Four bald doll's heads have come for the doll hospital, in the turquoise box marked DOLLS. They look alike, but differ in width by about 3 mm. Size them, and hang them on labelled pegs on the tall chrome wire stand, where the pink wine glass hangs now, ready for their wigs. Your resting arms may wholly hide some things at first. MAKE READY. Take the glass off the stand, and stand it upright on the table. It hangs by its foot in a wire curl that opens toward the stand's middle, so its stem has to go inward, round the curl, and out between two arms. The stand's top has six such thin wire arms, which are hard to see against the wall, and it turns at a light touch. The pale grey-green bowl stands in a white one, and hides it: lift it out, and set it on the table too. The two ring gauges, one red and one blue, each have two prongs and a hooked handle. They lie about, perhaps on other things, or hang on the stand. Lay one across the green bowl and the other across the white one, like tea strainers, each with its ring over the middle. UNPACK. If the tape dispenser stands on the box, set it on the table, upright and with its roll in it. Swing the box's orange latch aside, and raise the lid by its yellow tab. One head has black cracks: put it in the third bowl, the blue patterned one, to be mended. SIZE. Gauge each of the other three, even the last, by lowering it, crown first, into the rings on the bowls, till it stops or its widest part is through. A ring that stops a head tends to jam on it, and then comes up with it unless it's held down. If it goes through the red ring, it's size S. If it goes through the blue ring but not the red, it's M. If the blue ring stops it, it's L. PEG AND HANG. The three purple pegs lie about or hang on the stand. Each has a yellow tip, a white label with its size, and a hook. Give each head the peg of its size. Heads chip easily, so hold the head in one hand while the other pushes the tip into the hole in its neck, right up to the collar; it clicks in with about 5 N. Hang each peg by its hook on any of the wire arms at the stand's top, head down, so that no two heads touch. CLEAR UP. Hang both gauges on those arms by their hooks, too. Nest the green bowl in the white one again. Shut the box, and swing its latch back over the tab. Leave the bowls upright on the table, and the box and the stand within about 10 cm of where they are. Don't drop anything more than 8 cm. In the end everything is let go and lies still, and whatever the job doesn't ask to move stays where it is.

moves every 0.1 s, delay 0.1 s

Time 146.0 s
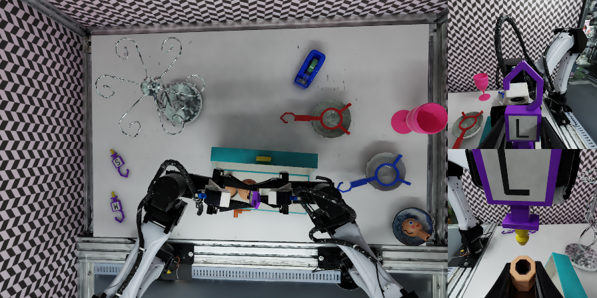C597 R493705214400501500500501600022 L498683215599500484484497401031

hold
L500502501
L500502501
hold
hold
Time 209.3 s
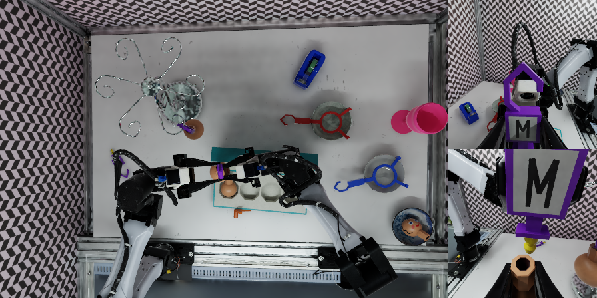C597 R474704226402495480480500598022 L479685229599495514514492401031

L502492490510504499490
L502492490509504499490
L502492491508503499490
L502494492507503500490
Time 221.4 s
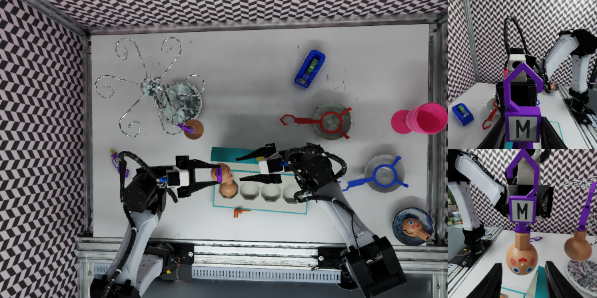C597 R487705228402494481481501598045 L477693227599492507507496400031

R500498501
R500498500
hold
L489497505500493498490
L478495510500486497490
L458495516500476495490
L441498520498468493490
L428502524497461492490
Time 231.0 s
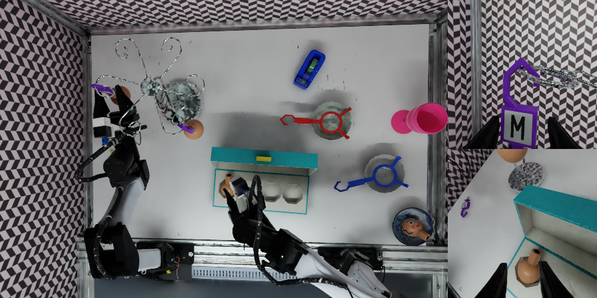C597 R480729214452565559587527542034 L405697279486463592599500515047

R513550492488540472500 L510544457471504498500
R510543491489534475500 L513558446457506497500
R507533493492525482500 L516560424446507496500
R502525495494518486500 L518562410439508495500
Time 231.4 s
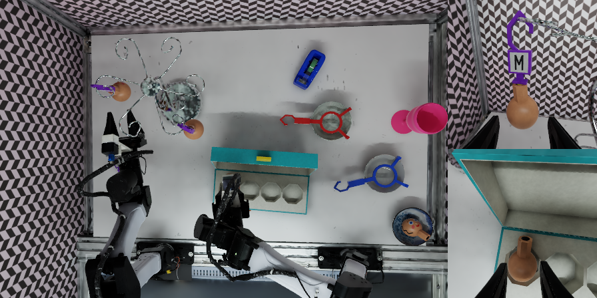C597 R478743212490580559600507507034 L408707263488488599599501512047

R501516497497509491500 L517560401436507495500
R497509499500503495500 L517565390431507495500
R500507498501501496500 L517556385433507495500
R500506499501500496500 L517536380437507496500
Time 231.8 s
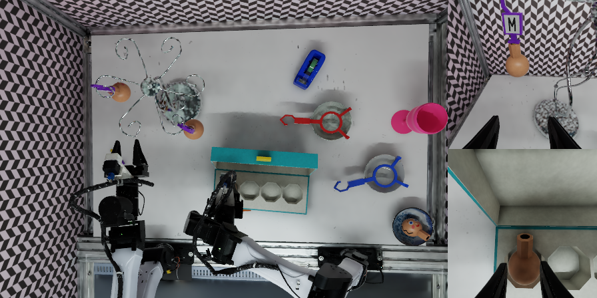C597 R477746212500582557600503497034 L411713244493524597600502507047

R500506499501500496500 L515522387445506496500
R500506499501500496500 L514519397451505496500
R500506499501500496500 L511518420462503496500
R500506499501500496500 L508517446473502497500
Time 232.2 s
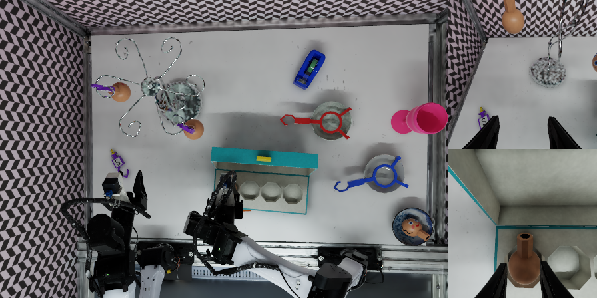C597 R477746212500582557600503497034 L414711223496556583600503503048

R499506499501500497500 L506519468481501497500
R500506500 L504514481488501498500
R500503500 L502506488493501498500
L502501492496501499500
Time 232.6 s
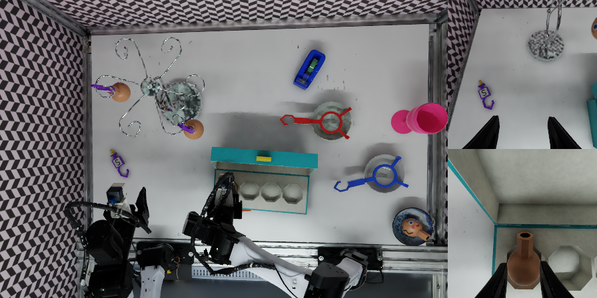C597 R477748212502582558600500497034 L415715213498569573600501502048

L502499494
L502497495
L502497497
L501499498
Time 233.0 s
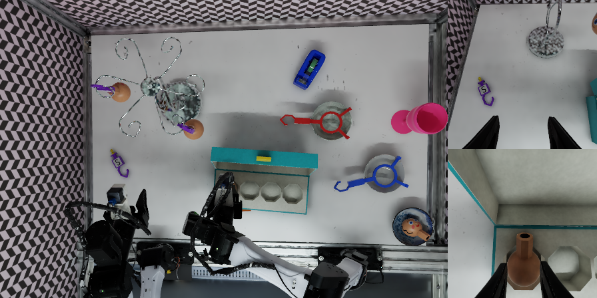C597 R477747212502582558600500497034 L415715212498570571600501502048

hold
hold
hold
hold
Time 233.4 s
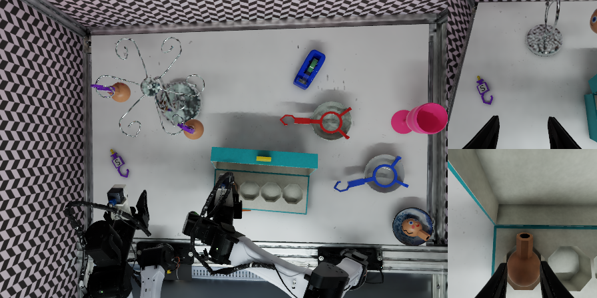C597 R477747212502582558600500497034 L416715211499571570600501501048

hold
R497505508505503502500
R495509516511505505500
R496515518510505504500
R500521517508503502500
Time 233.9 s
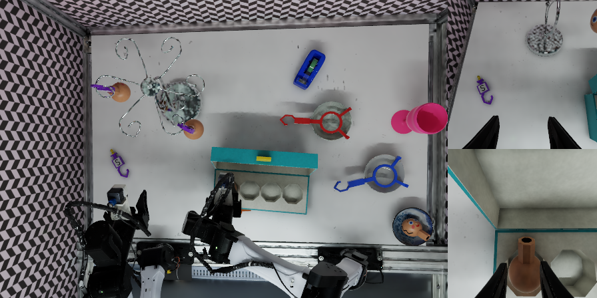C597 R476749214502579561600501495034 L416715211499571570600500501048

R504521514504502500500
R508519512501502499500
R507513510
R506509509
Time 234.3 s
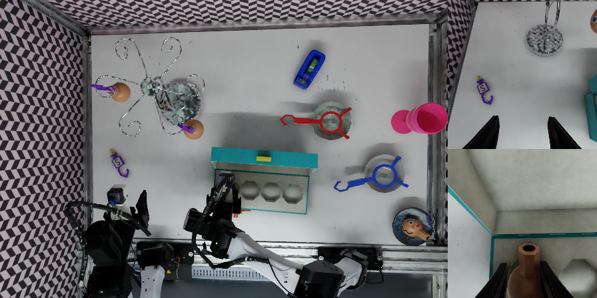C597 R476753215503577564600502493034 L416715211499571570600500501048

R506509509
R506509509
R506509509
R504507507
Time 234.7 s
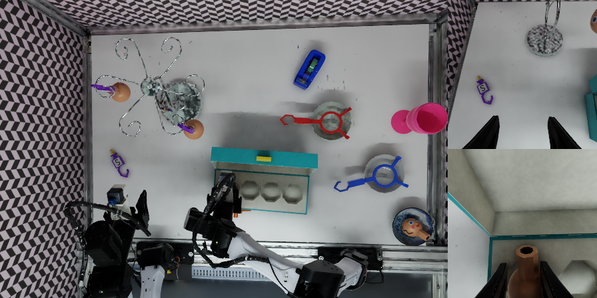C597 R477755217504576564600502492034 L416715211499571570600500501048

R501503501
R498499496
R499498495
R499499495
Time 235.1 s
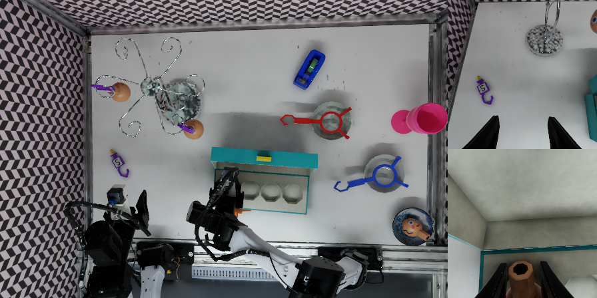C597 R478756219505576565600502491034 L416715212499571570600501501048

R499499495
R499498496
R500498497
R501498498
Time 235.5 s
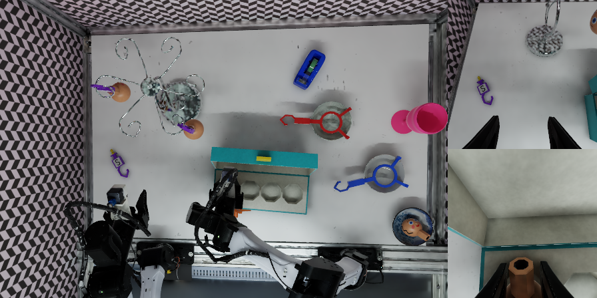C597 R478756218504576565600502492034 L416715212499571571600501501048

R501498499
R500498499
R500498499
hold
R500498500
R500498500
R500498500
R500498500
R500498500
R500498500501500500494
R500498500500500500494
R500498500500500500488
R500498501500500500488
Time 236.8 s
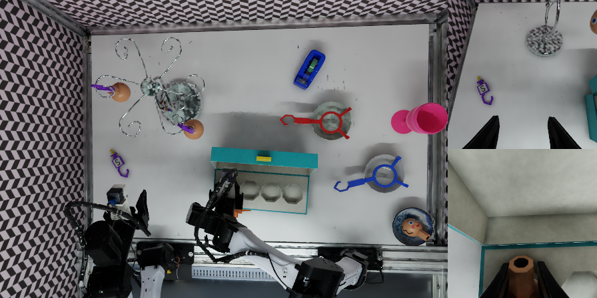C597 R478756218504576564600501492027 L416715212499571571600501501048

R500499500500500500488
R499500500500500500488
R499500501501500500494
R499500501501500500494
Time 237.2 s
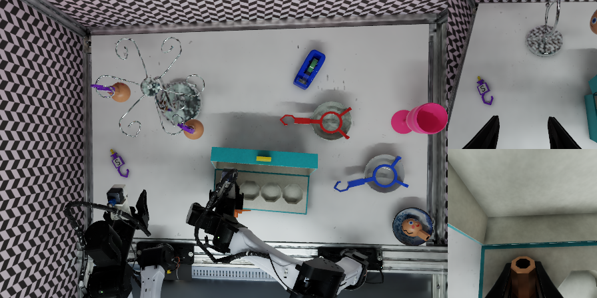C597 R478756218504577564600501492022 L416715212499571571600501501048

R499500501500500500494
R499500501500500500504
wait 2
R504489499500500498500
R508478497499500495500
R509467497499501496500
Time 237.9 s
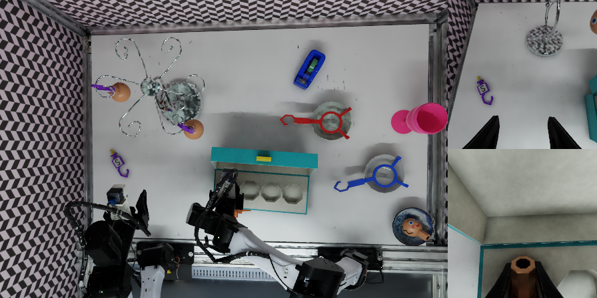C597 R479755218505577564600500492022 L416715212499571571600501501048

R508457497500502497500
R506450491501501499500
R502445487503500501500
R507450490508497503500
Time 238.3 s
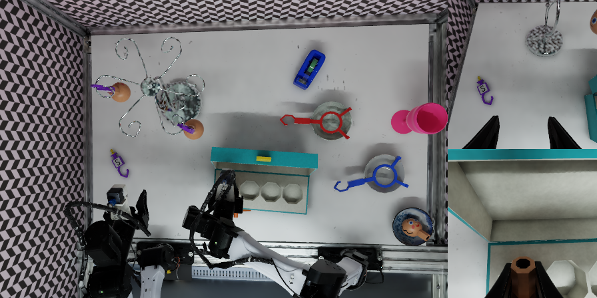C597 R479745216507578563600497493022 L416715212499571571600501501048

R514456497513494504500
R542467505517493500500
R561474512520491496500
R573478513521489494500
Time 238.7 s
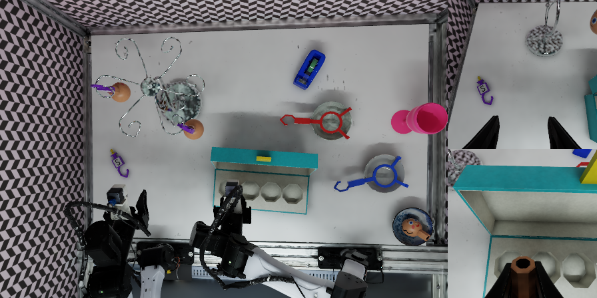C597 R487734212501573569600498500022 L416715212499571571600501501048

R575477515521489494500
R574477516521487494500
R571480514520485493500
R566480513520483494500
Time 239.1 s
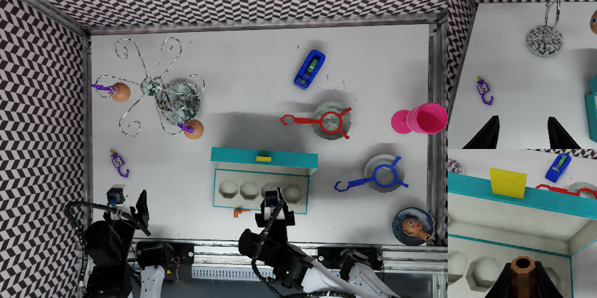C597 R515731213497561579599489513022 L416715212499571571600501501048

R561478513521481496500
R554474528524484502500
R550471542526488507500
R541477562524496512500
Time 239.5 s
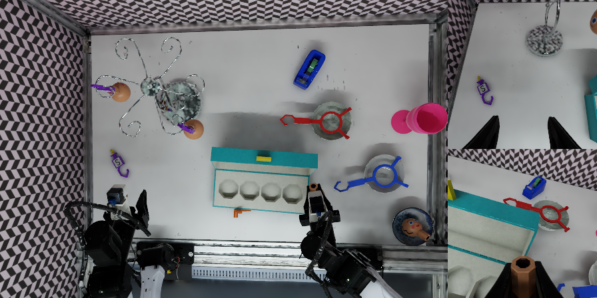C597 R542727218491546588597485518022 L416715212499571571600501501048

R531481573521500516500
R519491571516501516500
R515494564514502515500
R511494546511502511500
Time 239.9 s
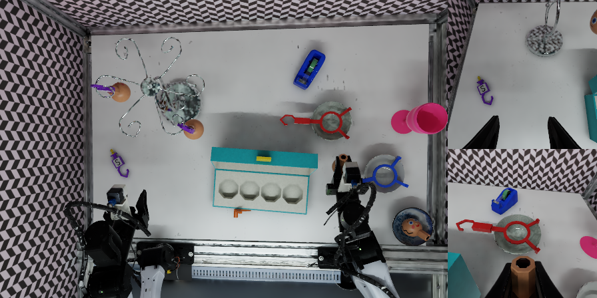C597 R559733238499541591600492505022 L416715212499571571600501501048

R512489535510504509500
R506480525510502507500
R501477518511501506500
R498476513510499505500
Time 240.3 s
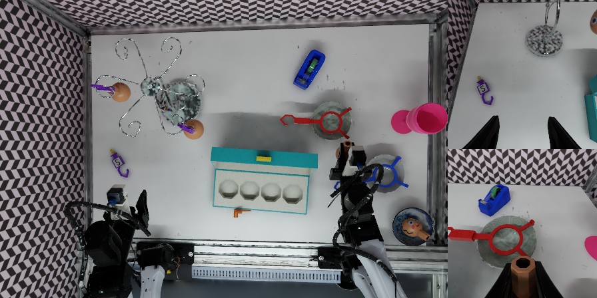C597 R563738245501542591600495501022 L416715212499571571600501501048

R498479511509499505500
R498481510508499505500
R499481510508500505500
R499483509508500504500
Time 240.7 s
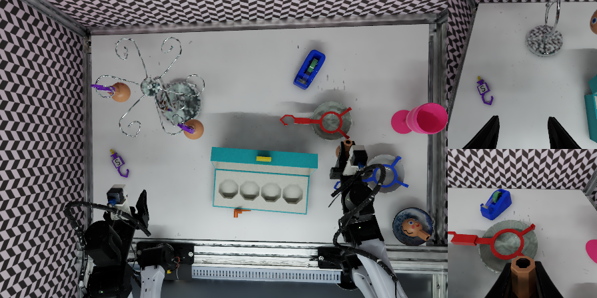C597 R563736246500539592600497501022 L416715212499571571600501501048

R499487507506500503500
R499493504504500502500
R500497502
hold
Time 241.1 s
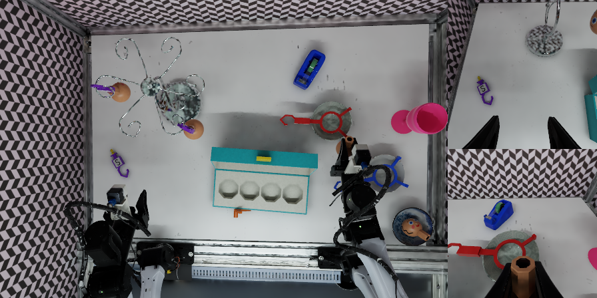C597 R563732249499534594600500501022 L416715212499571571600501501048

hold
R500502499
R500502499
R500503499
R500502499
R500503499
R500502499
R500502499
R497492512506501500500
R493482526514502500500
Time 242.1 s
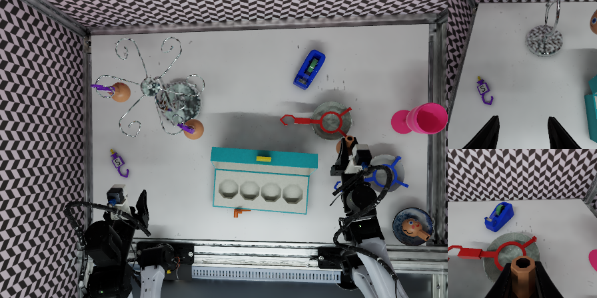C597 R563732249499533595600501501022 L416715212499571571600501501048

R489481537517502500500
R486479540519501501500
R484479539519500501500
R484482537518500501500
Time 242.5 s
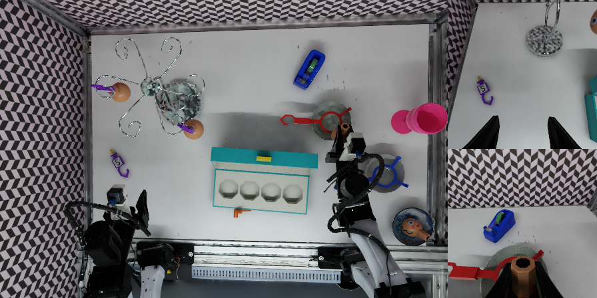C597 R559734259500526597600501500022 L416715212499571571600501501048

R488491525514500500500
R492500514509500500500
R496504504506500499500
R498507501505500499500
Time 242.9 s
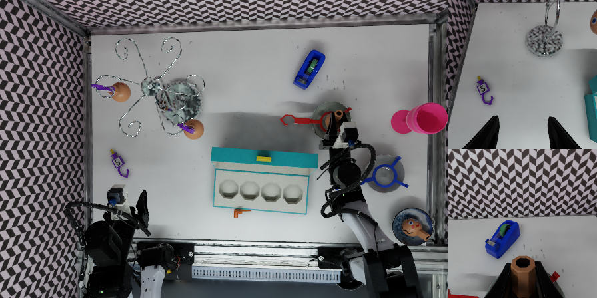C597 R556736267499518598600502501022 L416715212499571571600501501048

R498509500504500499500
R499512498502500498500
R499514497
R499515496
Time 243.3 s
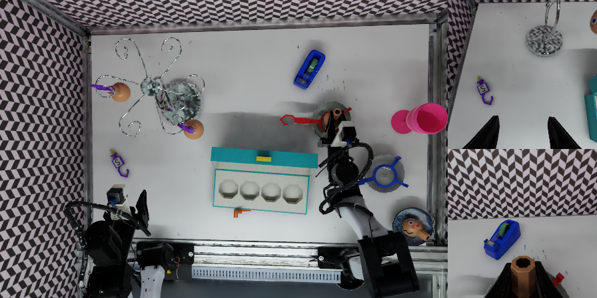C597 R556739269498515599600503501022 L416715212499571571600501501048

R500521495499500498500
R500529493496500497500
R500526492495500497500
R500516493496501497500
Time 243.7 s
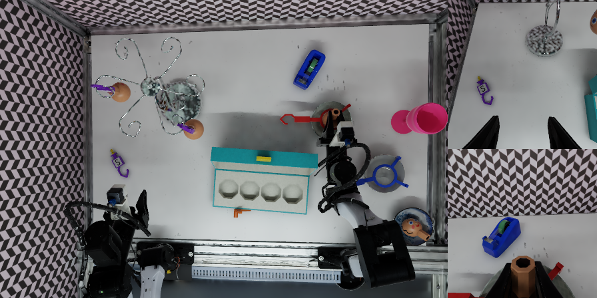C597 R556743269498514599600503501022 L416715212499571571600501501048

R500512494496501497500
R500512494496501497500
R500512494496500497500
R500512494496500497500
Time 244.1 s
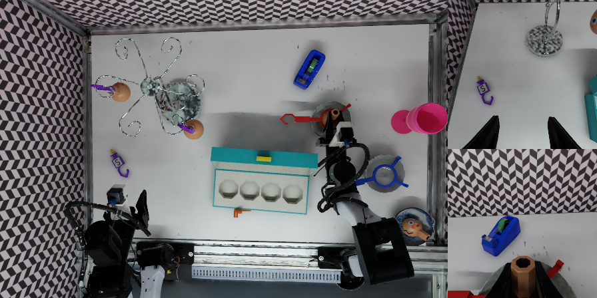C597 R556743269499514599600503501022 L416715212499571571600501501048

R500511494496500497500
R500511495496500497500
R500511496496500498500
R500511497496500499500
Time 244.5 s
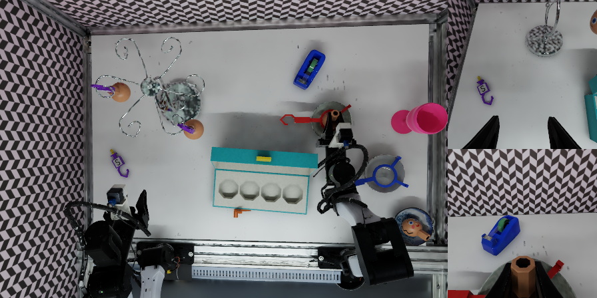C597 R556743268499514599600501501022 L416715212499571571600501501048

R501511497496500499500
R501511498496500499500
R500510498496500499500
R500510498496500499500
R501510498496500499500
R501509498496500499500
R500508498497500499500
R500508498497500499500
R501508498
R500508498
R500508498
R500507499
R501507499
R500507499
R500507499
R501507499
R501507499
R500507499
R500507499
R501507499
R501510498496500499500
R500512498495500499500
R501512498495500499500
R501512498495500499500
R501512498495500499500
R500512498495500499500
R501512498495500499500
R501512498495500499500
R501512498495500499500
R501512498495500499500
R501512498495500499500
R501512498495500499500
R501512498495500499500
R501512498495500499500
R501512498495500499500
R501505498501500499500
R500498498506500500500
R500497498508500500500
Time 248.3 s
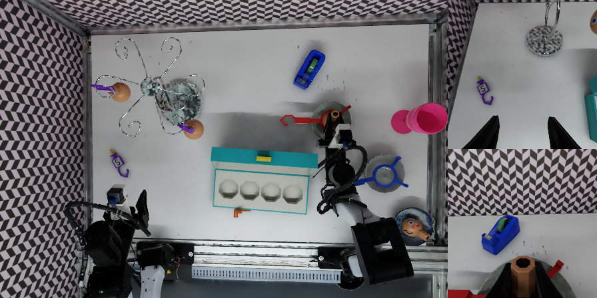C597 R555743268499512599600500501022 L416715212499571571600501501048

R500495499509500500500
R500500499506500500500
R500506499504500500500
R500505499
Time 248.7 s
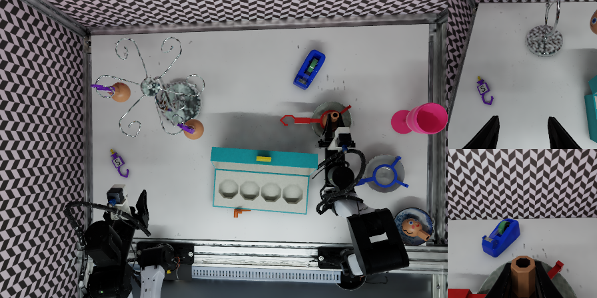C597 R555743267499506600600500501022 L416715212499571571600501501048

R500505500
R500504500
R500504501
R500504501
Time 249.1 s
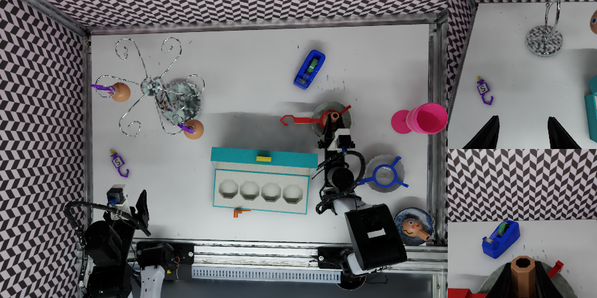C597 R555744267499504600600500501022 L416715212499571571600501501048

R500504501
R500505501
R500505500
R500505500
R500505500
R500504501
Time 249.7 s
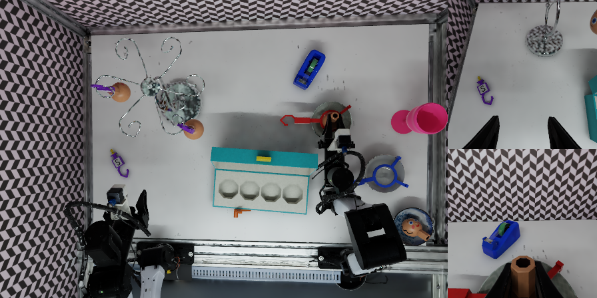C597 R555744267499504600600500501022 L416715212499571571600501501048

R500504501
R500504501
R500506500494500499500
R500507499490500499500
R500491501492500499500
R500476503495500501500
R500478503
R500479504
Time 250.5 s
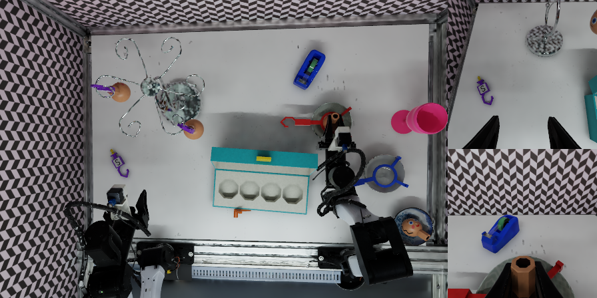C597 R556743266499513599600498501022 L416715212499571571600501501048

R499480506504500503500
R499479506506500503500
R499479506506500503500
R499479506506500503500
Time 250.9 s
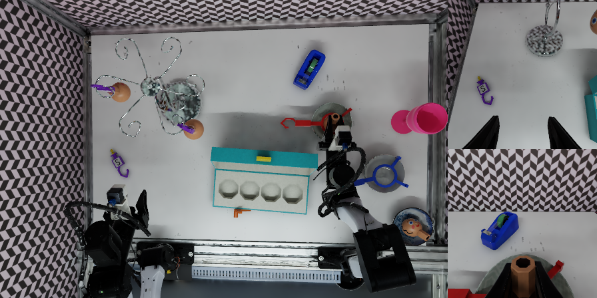C597 R556743266500516599600497501022 L416715212499571571600501501048

R499479505506500503500
R499480505507500503500
R499481504507500503500
R499482504507500503500
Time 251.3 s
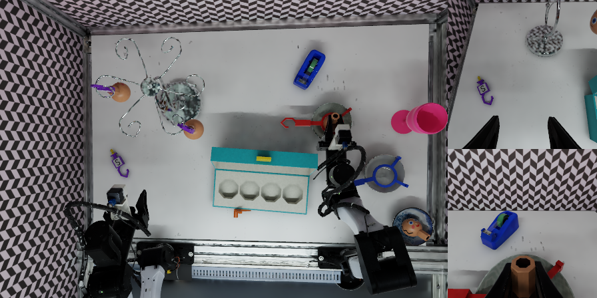C597 R556743266500518598600498501022 L416715212499571571600501501048

R500482504507500502500
R499482503507500502500
R500483503507500502500
R500483503507500502500
R500483503506500502500
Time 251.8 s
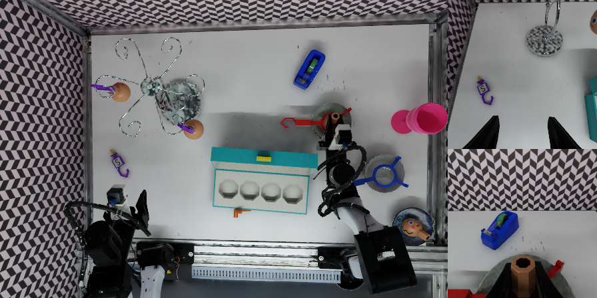C597 R556743266500518598600498501022 L416715212499571571600501501048

R499484503506500501500
R499485503506500501500
R500487502505500501500
R500491501503500500500
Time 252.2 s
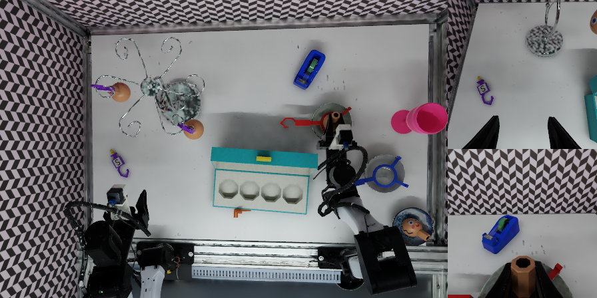C597 R556741267500514599600499500022 L416715212499571571600501501048

R500495500
hold
hold
R500503500
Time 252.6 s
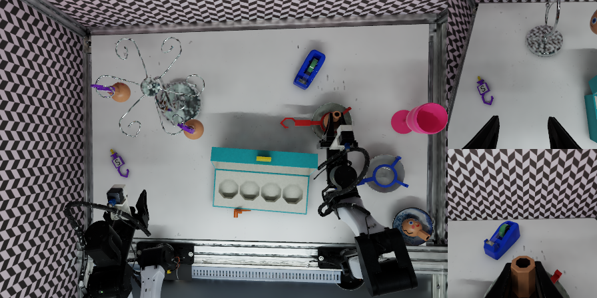C597 R555738267499512599600500500022 L416715212499571571600501501048

R500503500
R500503500
R500503500
R500503500
R500503500
R500503500
R500503500
R500503500
R500502500
hold
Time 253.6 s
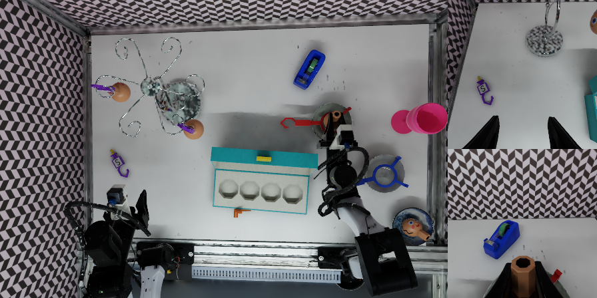C597 R555739267500512599600500501022 L416715212499571571600501501048

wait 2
R502502498492500498500
R504504496483501495500
R508483493481503488500
R510465490482505482500
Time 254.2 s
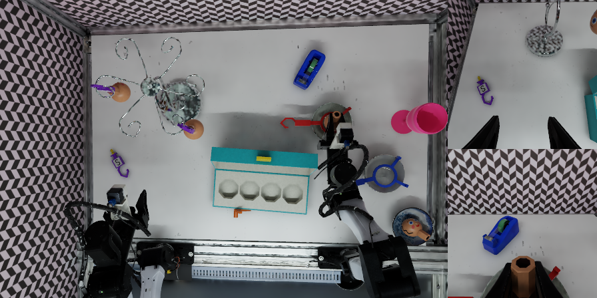C597 R556737267500519598600497501022 L416715212499571571600501501048

R510454477484506472500
R510454464483506463500
R498470447480497464500
R491482437478489469500
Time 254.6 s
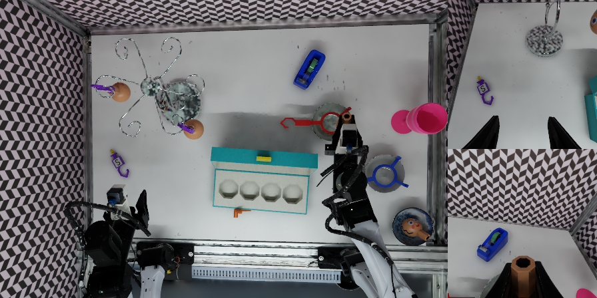C597 R556714261507523597597476498022 L416715212499571571600501501048

R480508426473478482500
R470527420469470492500
R462545417465463500500
R455553415463459505500
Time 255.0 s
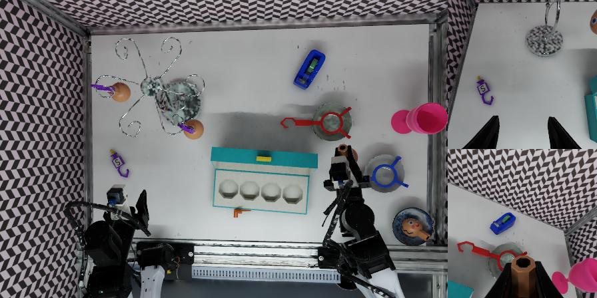C597 R551706240493537593590462522022 L416715212499571571600501501048

R455554418464460507500
R455551419465461508500
R453550433468467506500
R450550445470472503500
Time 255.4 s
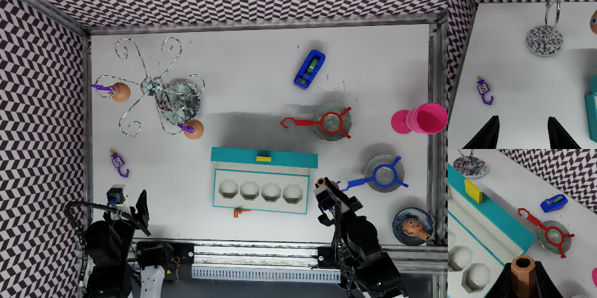C597 R540716218459559570576480561022 L416715212499571571600501501048

R450549464474479499500
R454546479478487497500
R465540488483492495500
R472528492488494496500
